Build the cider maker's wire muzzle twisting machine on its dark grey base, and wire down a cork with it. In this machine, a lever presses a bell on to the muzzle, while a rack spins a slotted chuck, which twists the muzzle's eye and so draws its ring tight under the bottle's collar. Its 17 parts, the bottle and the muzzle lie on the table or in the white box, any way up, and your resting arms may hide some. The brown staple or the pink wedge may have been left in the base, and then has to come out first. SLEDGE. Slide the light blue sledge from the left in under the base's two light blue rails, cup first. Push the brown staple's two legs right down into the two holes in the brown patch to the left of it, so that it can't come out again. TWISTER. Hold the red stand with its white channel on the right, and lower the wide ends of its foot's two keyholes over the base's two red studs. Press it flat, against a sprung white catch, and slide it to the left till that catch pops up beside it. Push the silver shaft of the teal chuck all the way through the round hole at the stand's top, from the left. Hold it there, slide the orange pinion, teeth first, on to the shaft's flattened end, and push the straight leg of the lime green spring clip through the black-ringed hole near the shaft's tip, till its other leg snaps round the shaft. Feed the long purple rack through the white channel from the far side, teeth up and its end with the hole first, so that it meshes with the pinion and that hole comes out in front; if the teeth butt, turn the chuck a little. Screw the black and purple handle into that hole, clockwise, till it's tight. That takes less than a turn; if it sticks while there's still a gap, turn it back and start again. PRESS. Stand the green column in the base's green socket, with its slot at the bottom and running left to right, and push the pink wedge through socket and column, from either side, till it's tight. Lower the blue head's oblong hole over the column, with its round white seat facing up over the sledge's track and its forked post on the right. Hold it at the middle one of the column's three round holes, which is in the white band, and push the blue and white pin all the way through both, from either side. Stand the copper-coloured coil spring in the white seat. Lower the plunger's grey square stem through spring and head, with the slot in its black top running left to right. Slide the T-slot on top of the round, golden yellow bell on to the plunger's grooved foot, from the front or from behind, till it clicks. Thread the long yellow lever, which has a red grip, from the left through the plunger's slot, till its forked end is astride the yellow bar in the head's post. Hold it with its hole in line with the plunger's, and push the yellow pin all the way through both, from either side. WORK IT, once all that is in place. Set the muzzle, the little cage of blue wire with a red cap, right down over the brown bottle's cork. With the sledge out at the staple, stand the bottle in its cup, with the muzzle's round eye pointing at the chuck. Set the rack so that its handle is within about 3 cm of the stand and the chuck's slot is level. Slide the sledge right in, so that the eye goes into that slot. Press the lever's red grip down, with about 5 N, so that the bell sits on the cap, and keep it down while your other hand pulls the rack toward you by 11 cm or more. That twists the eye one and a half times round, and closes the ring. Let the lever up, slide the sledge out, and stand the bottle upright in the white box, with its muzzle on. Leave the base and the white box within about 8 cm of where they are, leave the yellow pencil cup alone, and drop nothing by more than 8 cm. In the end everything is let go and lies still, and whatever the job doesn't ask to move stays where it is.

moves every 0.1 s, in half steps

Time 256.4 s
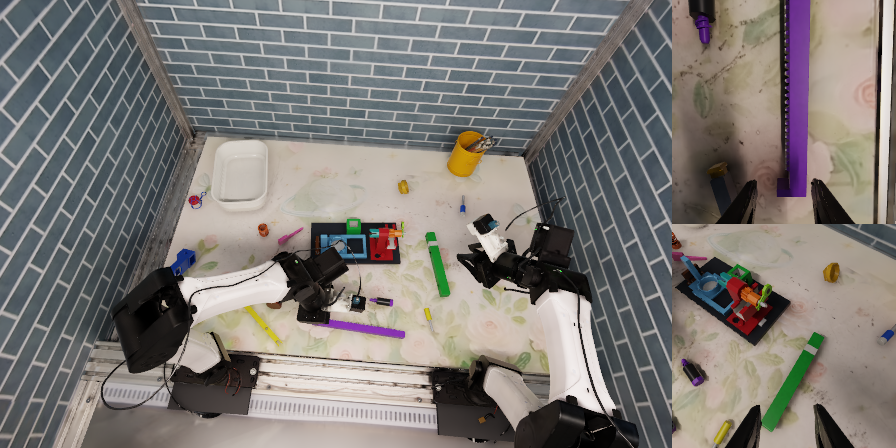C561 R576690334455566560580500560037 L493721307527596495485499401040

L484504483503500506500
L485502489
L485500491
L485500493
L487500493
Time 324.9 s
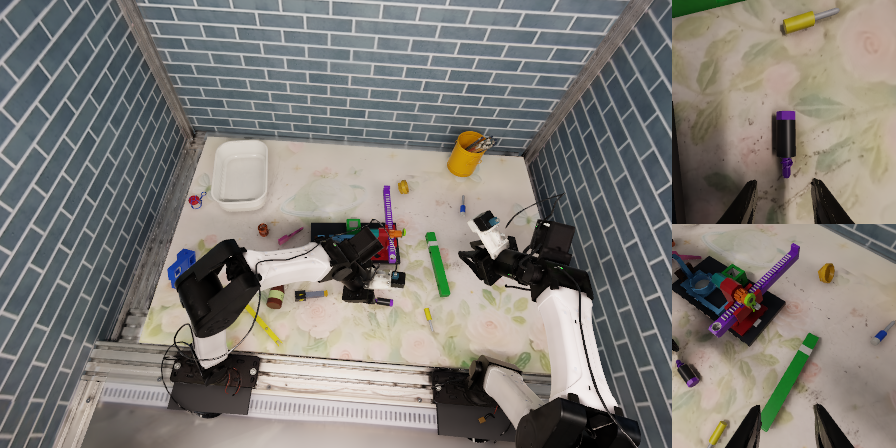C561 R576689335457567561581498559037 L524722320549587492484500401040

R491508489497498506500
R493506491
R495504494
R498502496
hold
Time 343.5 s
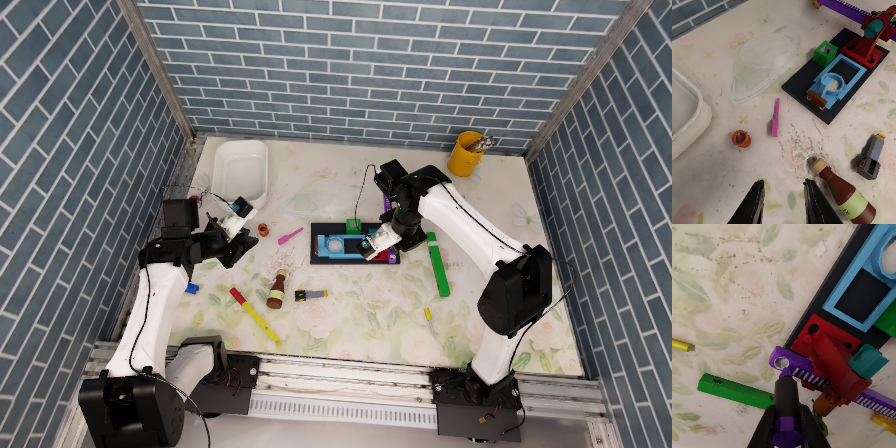C561 R536699344499600501451499587017 L449691344553568551569501428030

L500494500
L500494502
hold
hold
L504498498
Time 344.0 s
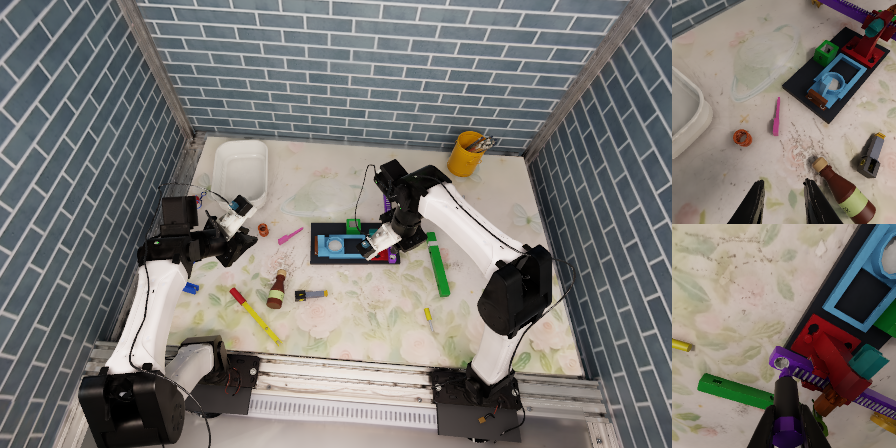C561 R536699344499600501451499587018 L448690344553568550569500427030

L504498498
L504498500
L504498500
L502498500
hold
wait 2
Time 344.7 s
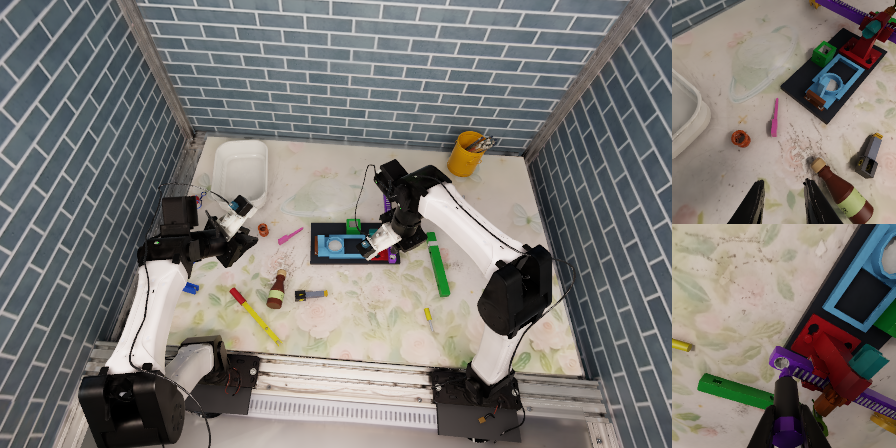C561 R536699344499600501451499587018 L449690344554568550568499427030

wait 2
R504504498496500500490
R506506497494502501490
R504510498
R500512496
R500512498
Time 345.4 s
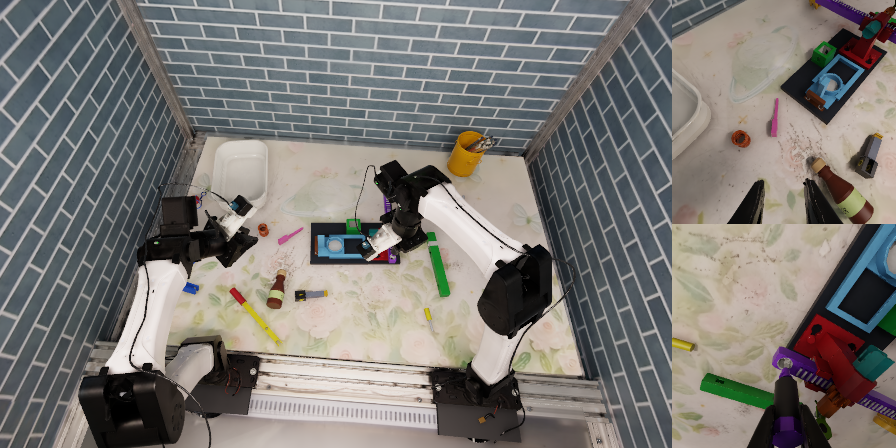C561 R536700343499600499451500587018 L448690344554568550568499427030

R498510500
R498506502
R498506502
R498506502
R498506502
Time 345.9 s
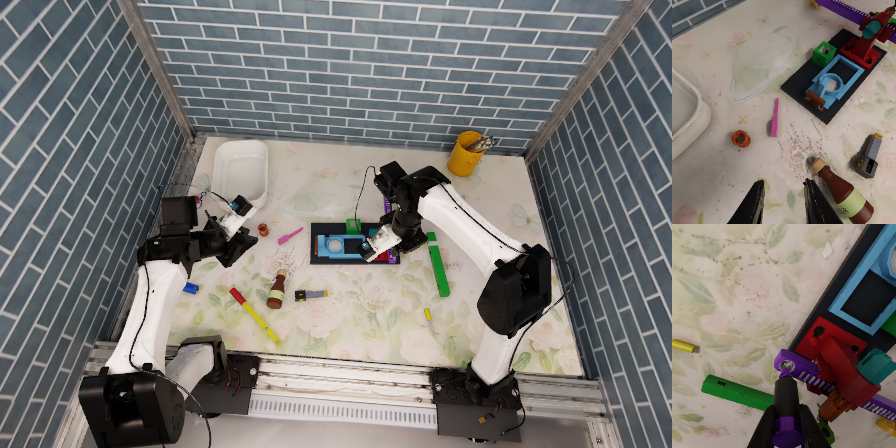C561 R536700343499600498451501587018 L448690344554568550568499427030

R498504504
R498502504
hold
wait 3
R500498502
R502500504504500500490
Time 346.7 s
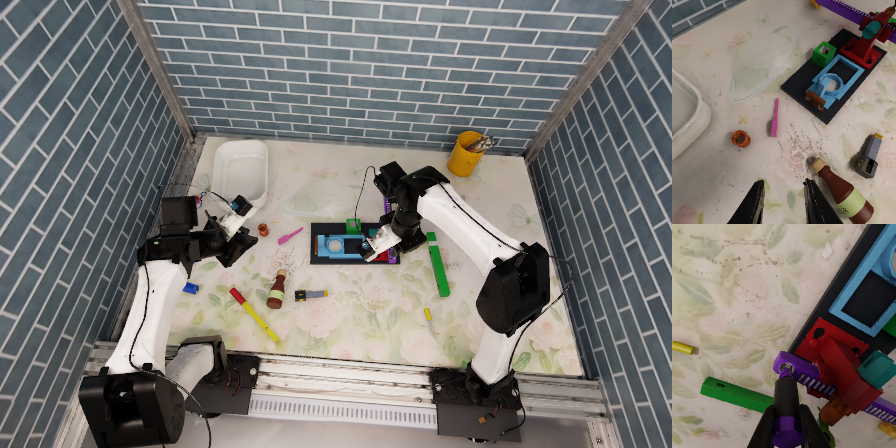C561 R536701343499600498451501587018 L448690344554568550568499427030

R502502502
R502504500
R504506498
R504506498
R504504498
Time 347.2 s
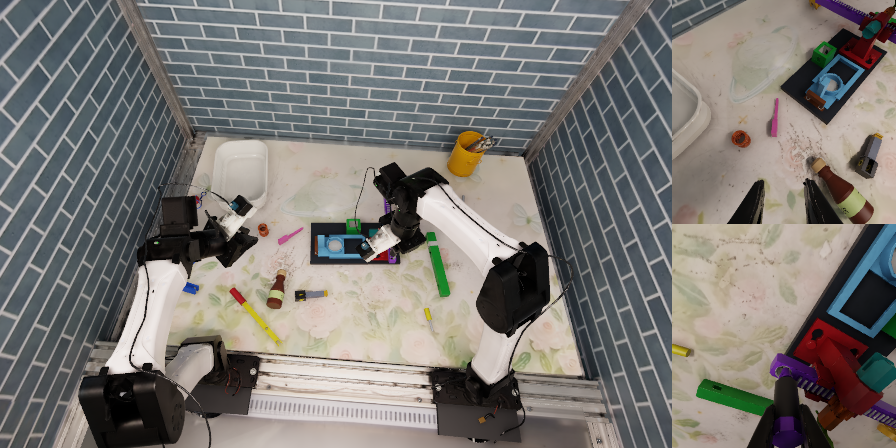C561 R536702344498600498451501587018 L448690344554568550568499427030

R504502498
R504498498
R504498498
R504498498
R504496500
R504494500
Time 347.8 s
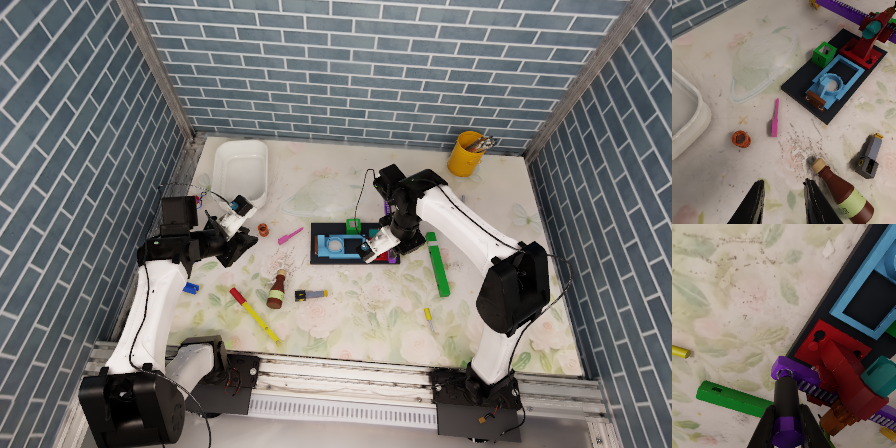C561 R536703344499600498451501587018 L448690344554568550568500427030

R502494500
R502494500
R502492500
R502492500
R500496500
hold
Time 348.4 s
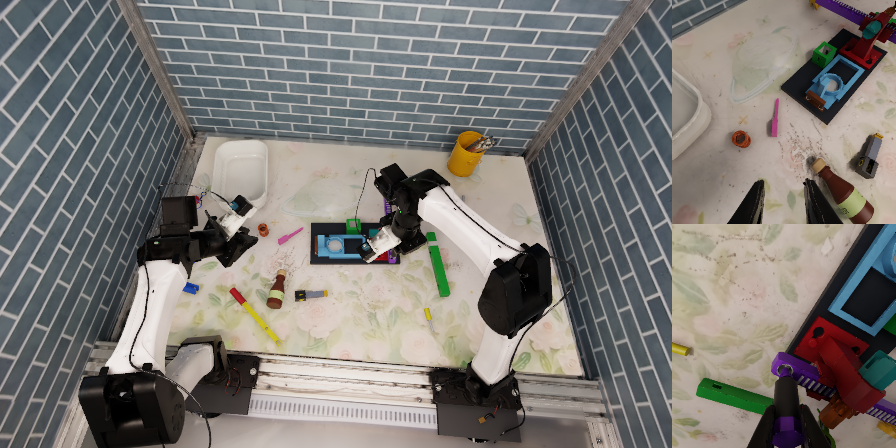C561 R536702344499600500451500587018 L448690344554568550568500427030

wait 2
R498504500
R496506502498500502490
R496510500
R496512500
R498516498
R498516498
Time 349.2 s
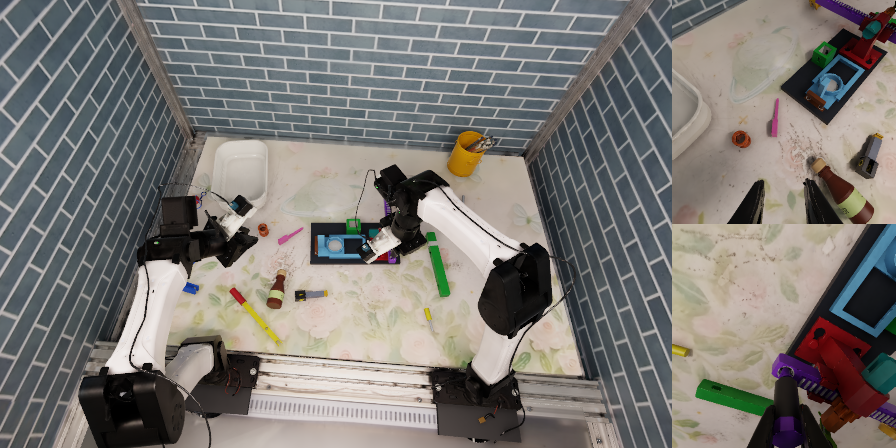C561 R537704344499600499451500587018 L448690344554568550568500427030

R498512500
R496506502
R496504502
R496506502
R496504502
R496504502
R496504502
R496504502
R496504500
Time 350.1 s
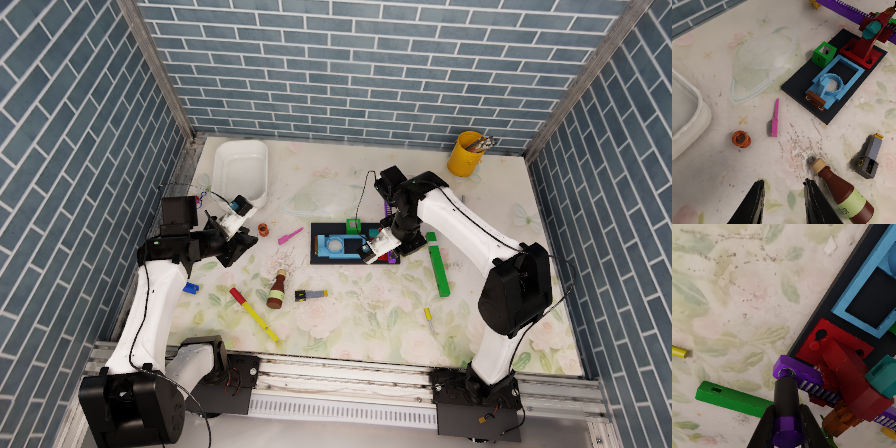C561 R537704343499600499452500588018 L448690344554568550568500427030

R498504500
R498504500
R498504498
R498504498
R498504498
R496502498500546500490
R494500499500594502490
R494500499500634502490
R496500496500654500490
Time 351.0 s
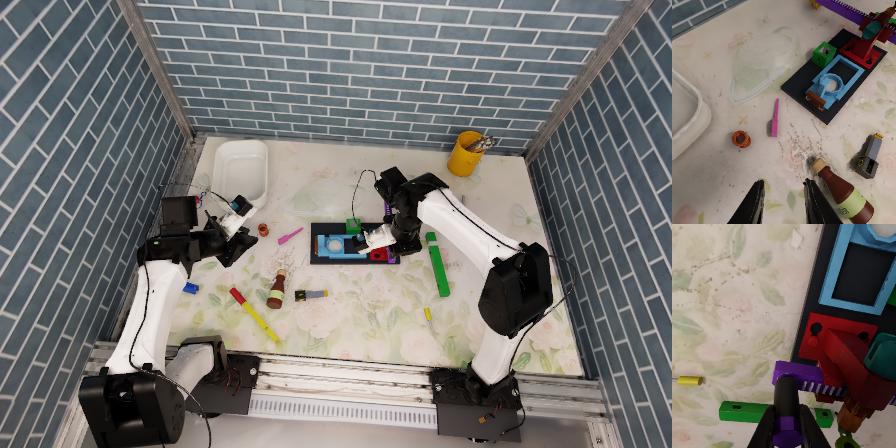C561 R537705344497600500489500599017 L448690344554568550568500427030

R498494498500662500490
R500492500500666500490
R502492498498656500490
R502492498498648498490
R502490498498632498490
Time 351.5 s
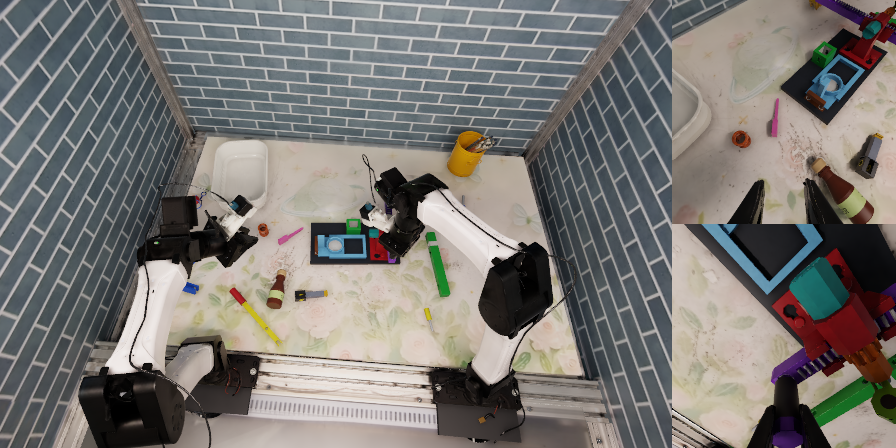C561 R539706342498600500572501570017 L448690344554568550568500427030

R502490498498622498490
R502492498500604498490
R502492498500592498490
R502492498500562498490
R502492498500540498490
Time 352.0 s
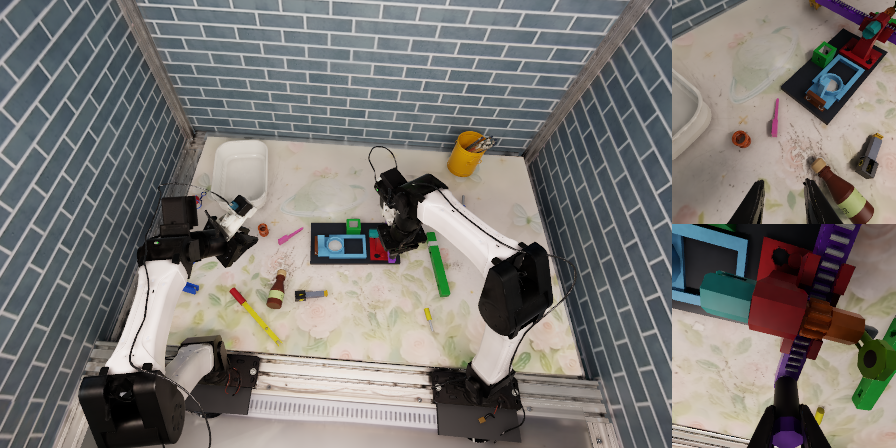C561 R539706341499600500597501523018 L448690344554568550568500427030

R502490498502522498490
R502490498502512498490
R502490498502508498490
R502490498502506498490
R502490498
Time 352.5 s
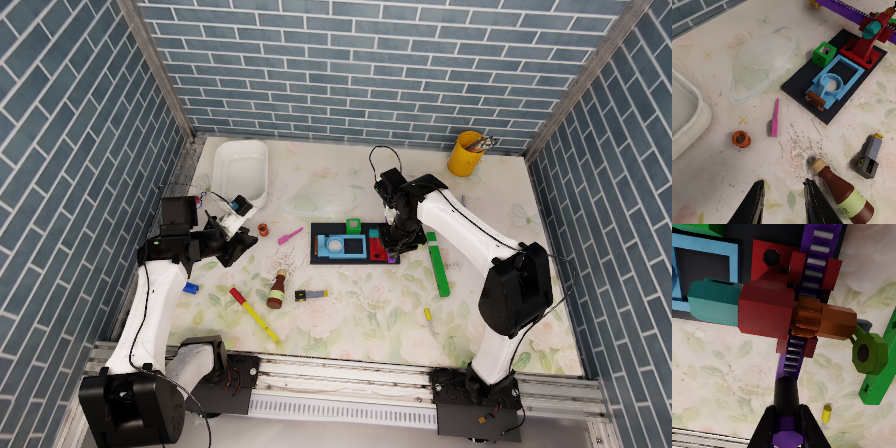C561 R539706341499600500599501516018 L448690344554568550568500427030

R502490500
R502490500
R502492500
R500492500
R500492500
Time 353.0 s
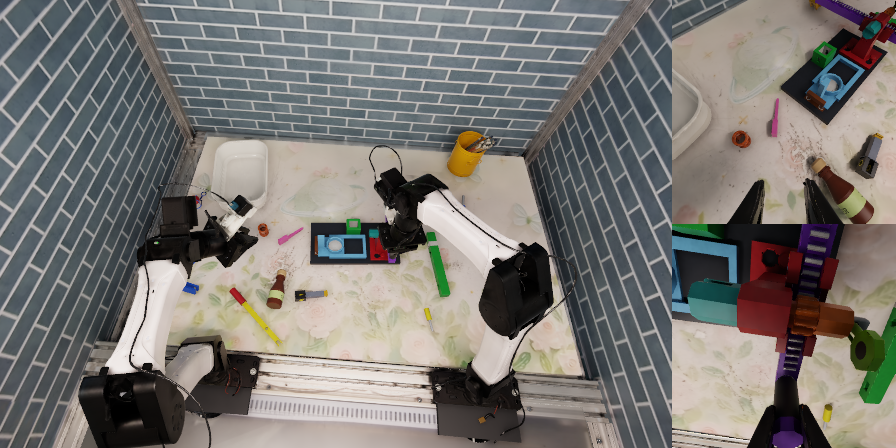C561 R539706341499600501599501515018 L448690344554568550568500427030

R500494500
R500494500
R500494500
R500496500
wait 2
R500498502496546500490
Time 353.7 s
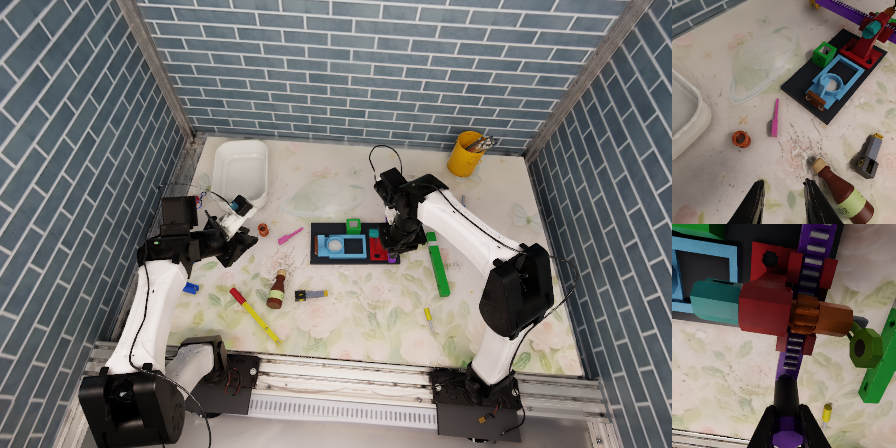C561 R539705341499600501599501514018 L448690344554568550568500427030

R502500504494594503490
R503502506494634503490
R505502506494658501490
R502502504494654501490
R502502504494648501490
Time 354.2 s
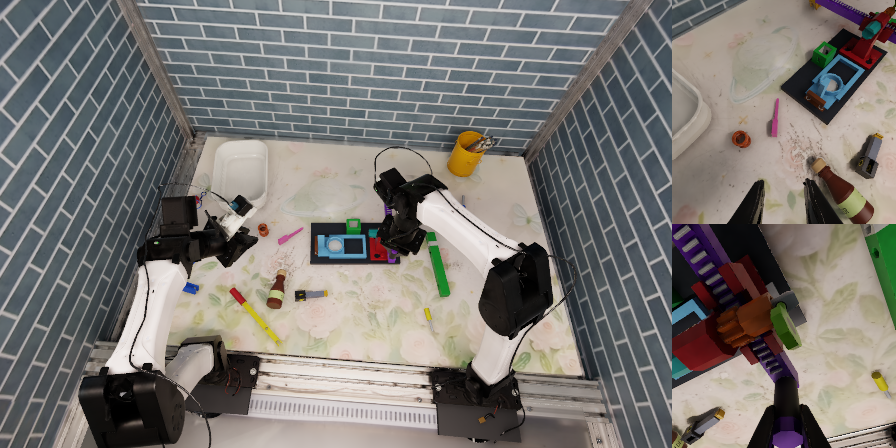C561 R538706340500600500584500446018 L448690344554568550568500427030

R502502504494632501490
R502502504494618501490
R502502504496602500490
R502502502496588500490
R502500502496562500490
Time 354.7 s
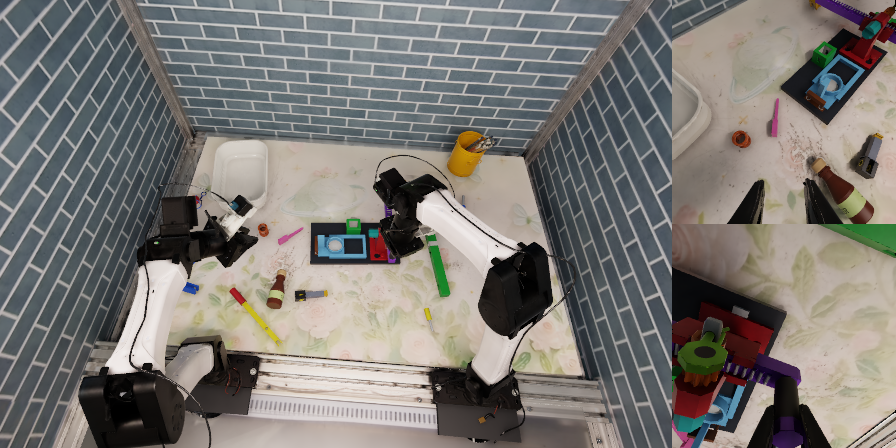C561 R536706339500600499537499407018 L448690344554568550568500427030

R502500502496540500490
R502500502498522500490
R502500502498514500490
R502500502498510500490
R504500504498508500490
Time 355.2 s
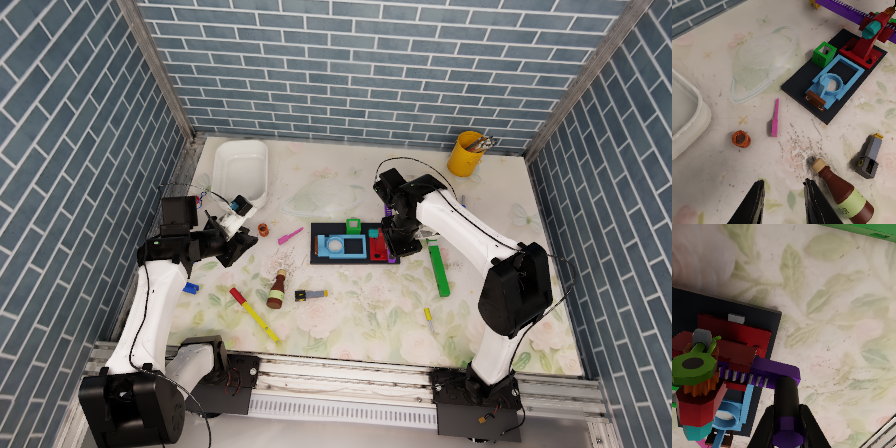C561 R536706339500600499526499403017 L448690344554568550568500427030

R502500502498506500490
hold
hold
hold
hold
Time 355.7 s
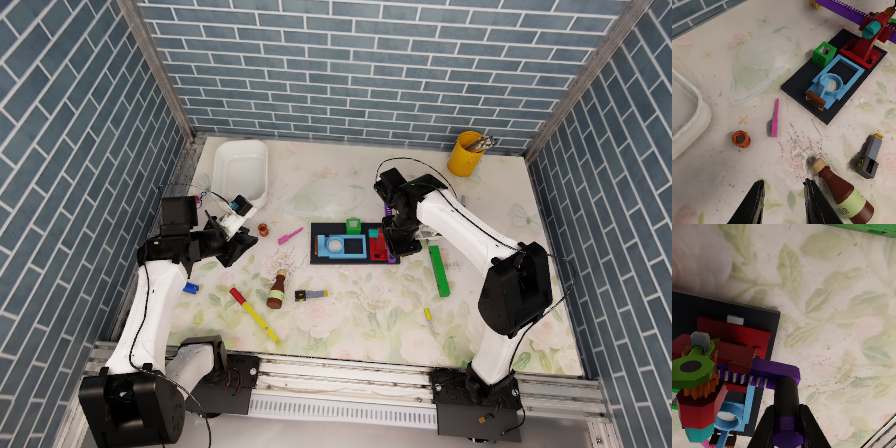C561 R536706339500600498524499403017 L448690344554568550568500427030

hold
hold
hold
hold
R500500500500498500514
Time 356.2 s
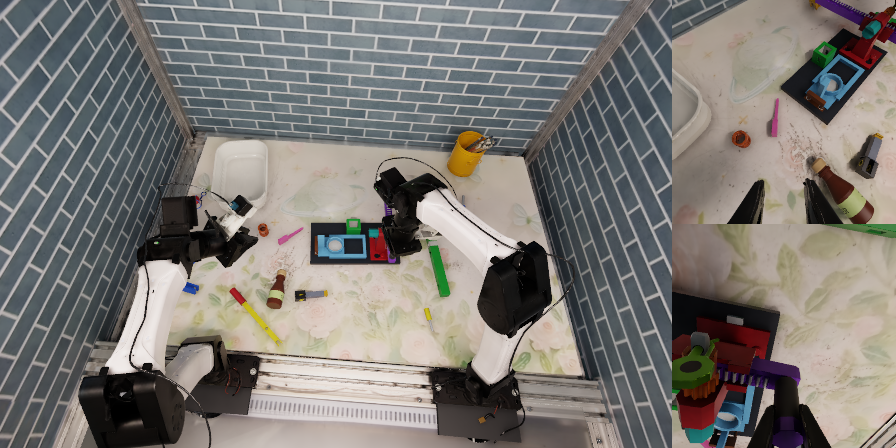C561 R536706339500600498523498403018 L448690344554568550568500427030

hold
R500500500500500500513
R504510498
R504512496498492498500
R506512495500484498500
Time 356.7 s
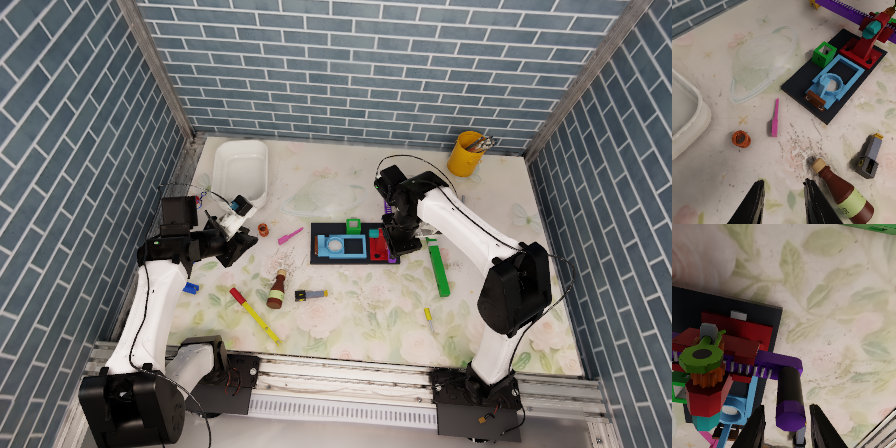C561 R535704340498600498525499403032 L448690344554568550568500427030

R504512496500438496500
R502512498500394496500
R500510500502364498500
R498510500504350498500
R496508502504350498500
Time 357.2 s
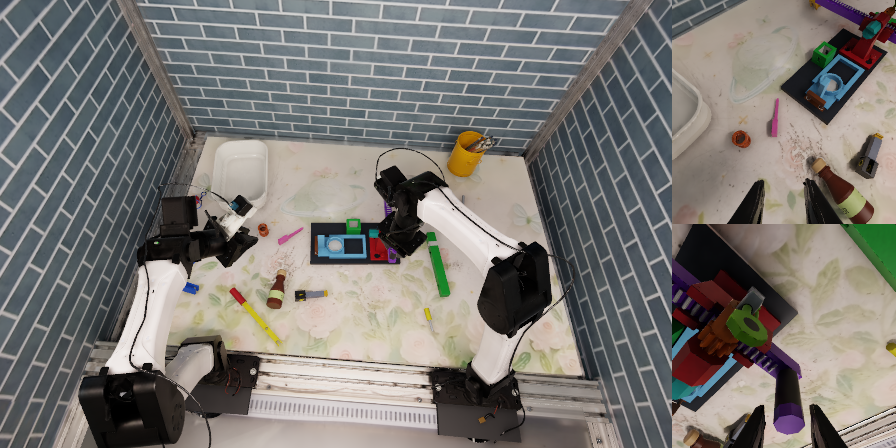C561 R537705339499600498576500435032 L448690344554568550568500427030

R496510504504356498500
R498510504504368498500
R499508506504380500500
R499510506504396498500
R497510506504410498500
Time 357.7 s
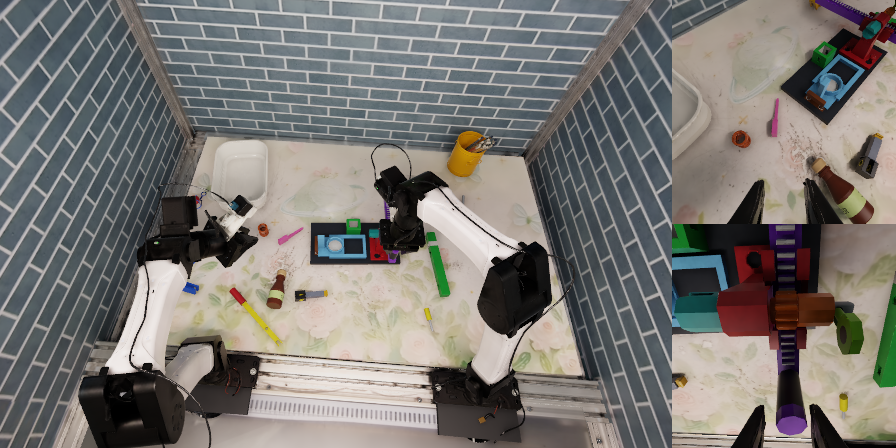C561 R538705340499600499600501502032 L448690344554568550568500427030

R497510506502438498500
R497508506502460498500
R497508506502478498500
R495510506502486498500
R497510508502492498500
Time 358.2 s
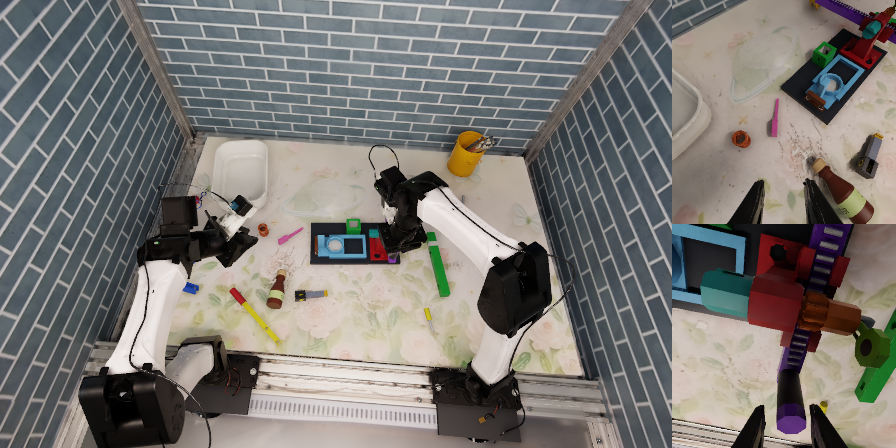C561 R539705340499600498598502522032 L448690344554568550568500427030

R497510508502494498500
R497510508
R495508508
R495506506
R495502506
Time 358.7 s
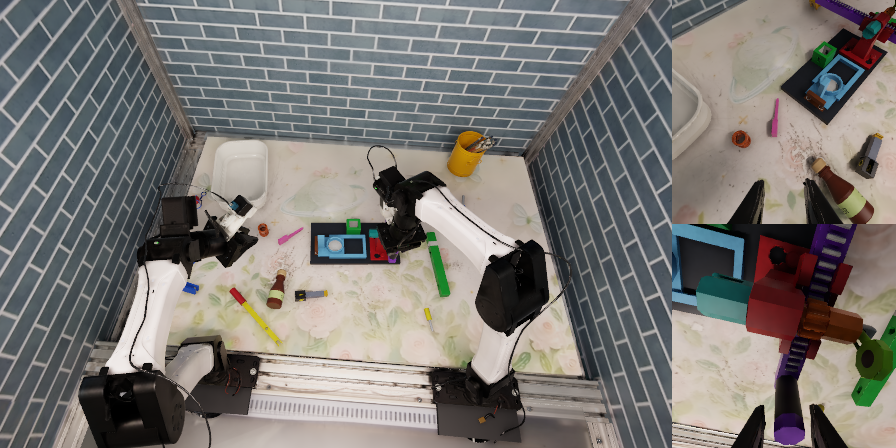C561 R539706341500600499597500524032 L448690344554568550568500427030

R496500502
hold
hold
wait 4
R504500500500502500492
R506500499500502502492
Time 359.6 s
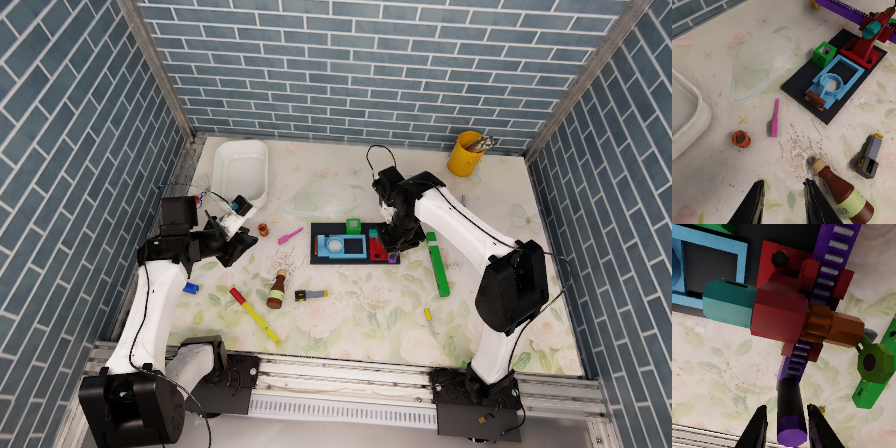C561 R538706342500600499597500524027 L448690344554568550568500427030

R506500499500502502481
R506500497498502500485
R504500496498500500492
R504500496498500500492
R504500496500500500492
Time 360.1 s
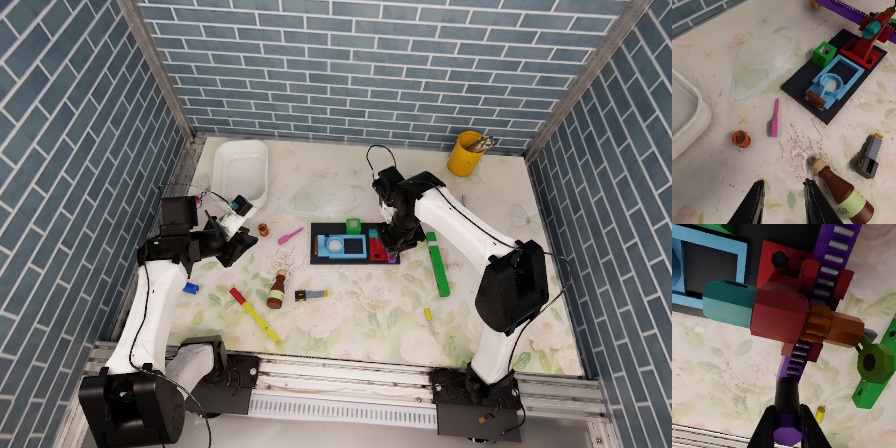C561 R538706342500600499597500524018 L448690344554568550568500427030

hold
R502500496
hold
R502498496
hold
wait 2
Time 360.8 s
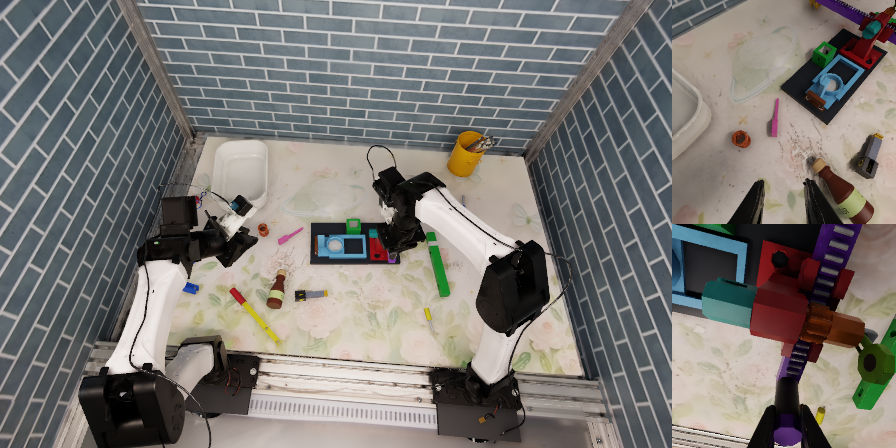C561 R538706342499600500597501524018 L448690344554568550568500427030

hold
R500498500500526504490
R500498504501552506490
R500500504501566506490
R502500504500572504490
R500500504500566504490
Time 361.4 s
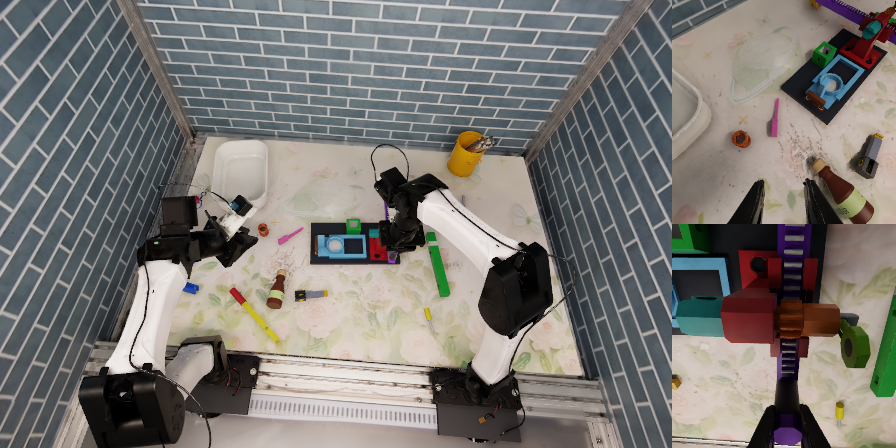C561 R538706341499600501600501499017 L448690344554568550568500427030

R498500502500558502490
R498500502500544502490
R498500502500534502490
R498500502500526502490
R498500502500524502490
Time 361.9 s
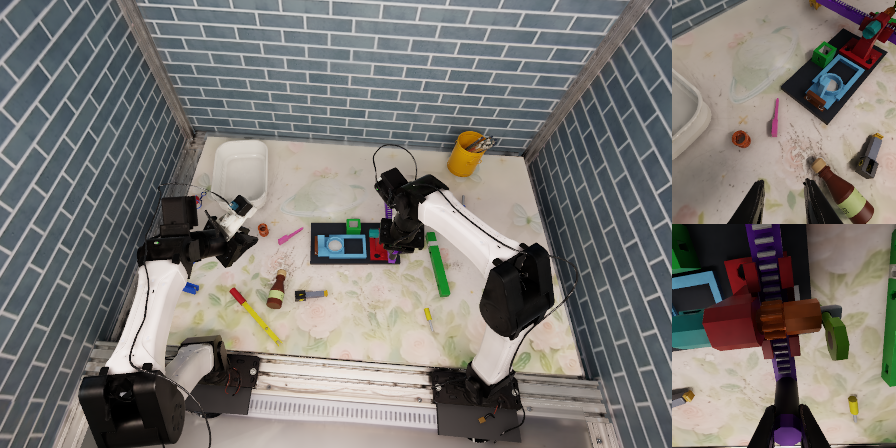C561 R538706341499600502599501486017 L448690344554568550568500427030

R498500502500522502490
R498500502500520502490
R498500502498518502490
R498500502498514502490
R498500502498512500490
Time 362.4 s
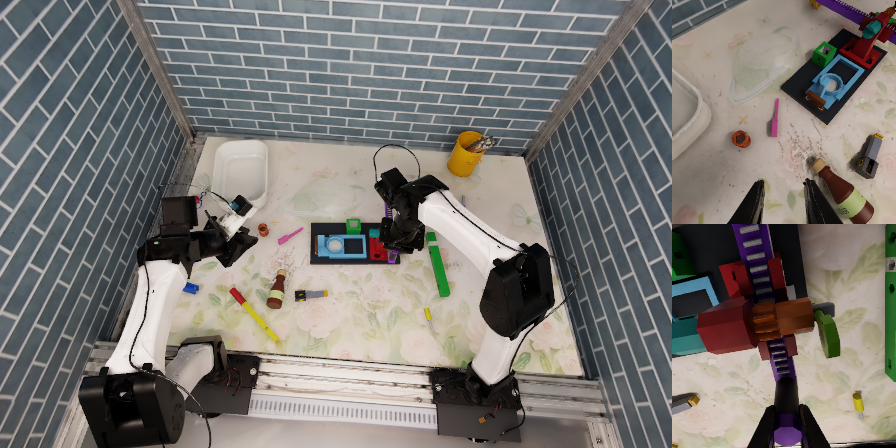C561 R538706341499600502598501480017 L448690344554568550568500427030

R496500502500508502490
hold
R496500502
hold
hold
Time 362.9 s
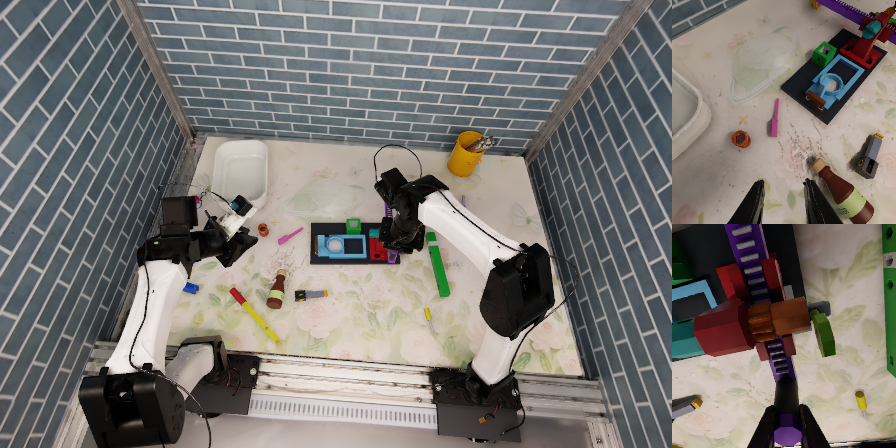C561 R538706341499600502597501477017 L448690344554568550568500427030

R498500500498516502490
R498500498498534502490
R498500498500542502490
R500500498500544502490
R500500498500532502490
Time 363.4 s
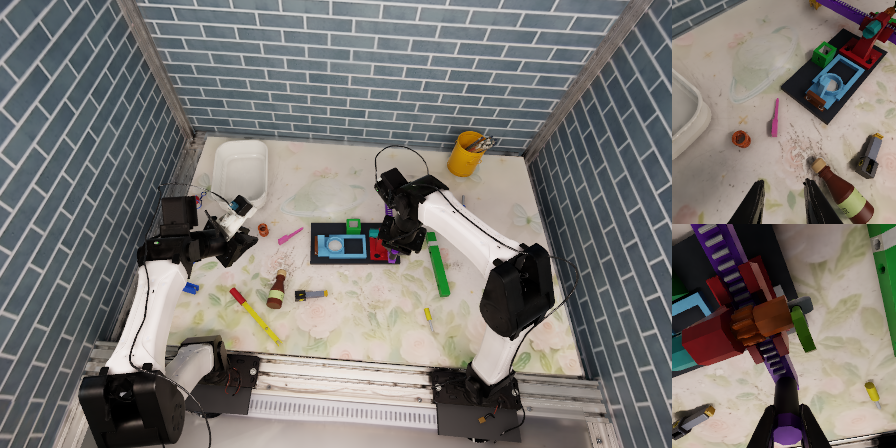C561 R538706340500600502592501461018 L448690344554568550568500427030

R500500498500520502490
R498500498500512502490
hold
hold
hold
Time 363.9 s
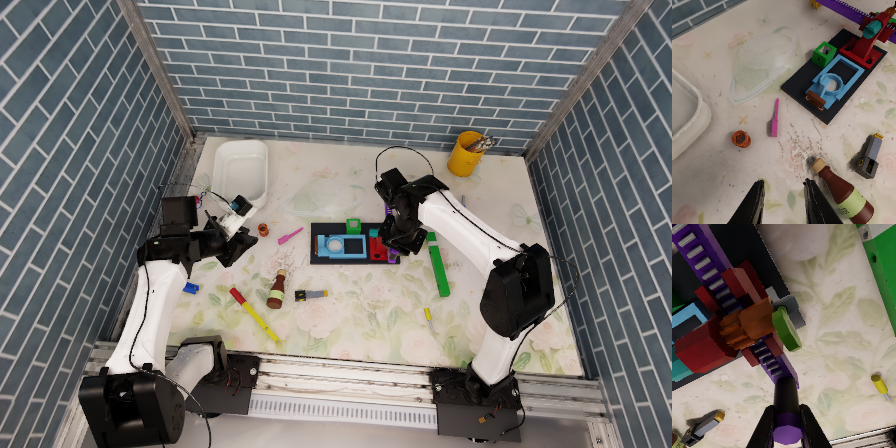C561 R538706340500600502588501453018 L448690344554568550568500427030

hold
hold
hold
hold
hold
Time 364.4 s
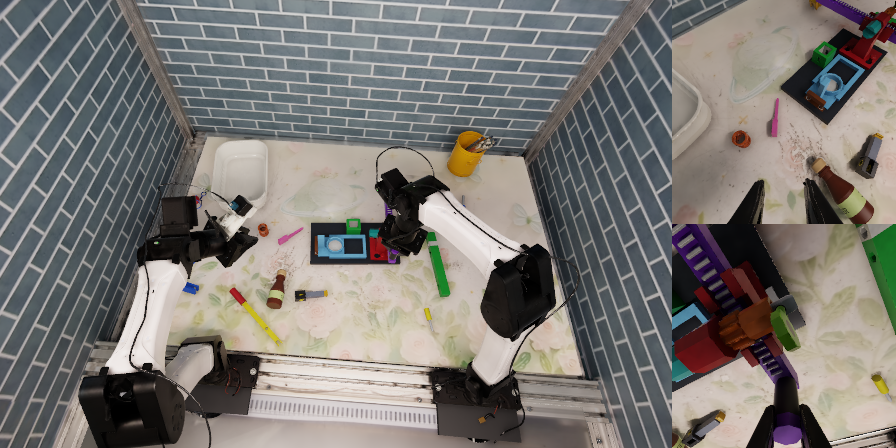C561 R538706340500600502588501452018 L448690344554568550568500427030

R498500498500496500514
R500500498
R502500498500496498512
R510496501501494492500
R514496501501494490500
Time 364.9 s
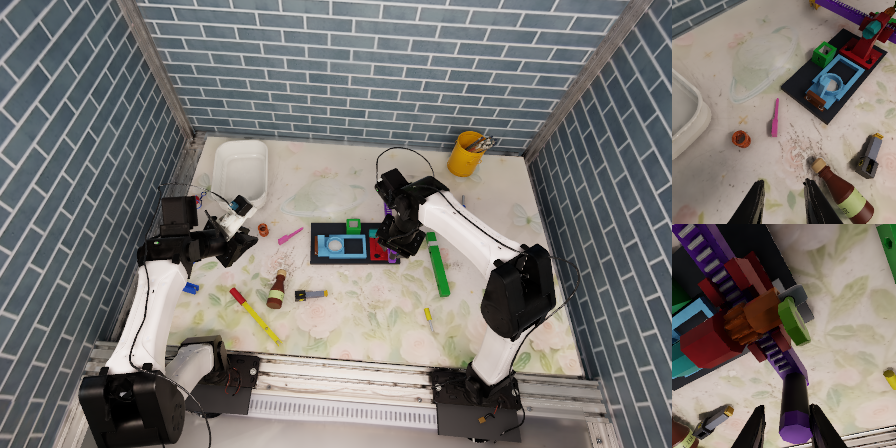C561 R536706340495600501586505450032 L448690344554568550568500427030

R516496499501494490500
R518484494499492488500
R519470490497492488500
R523446492497490488500
R526428498499486488500
